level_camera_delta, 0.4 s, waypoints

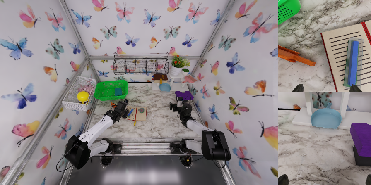R 354 747 487, -7 37 93, 100 0 8, 95. L -136 745 400, 8 79 61, 92 18 -35, 58. Camera 888, 0 77 64, 100 0 0

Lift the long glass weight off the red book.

R500493502502500500500 L543509480477518512491
